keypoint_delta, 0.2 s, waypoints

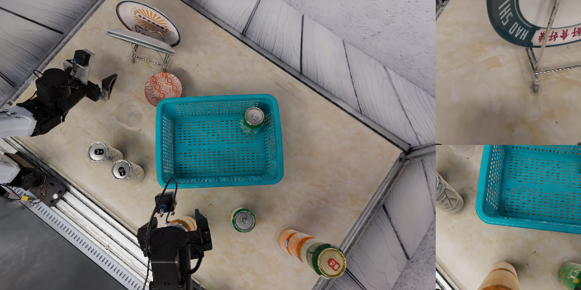R -91 672 -36, -10 80 59, 99 1 15, 84. L -360 876 395, 41 48 77, 87 6 -50, 88. Camera 960, 0 98 18, 100 0 0

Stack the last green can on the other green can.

R513507523514502514525501486 L500500500500500500500500500
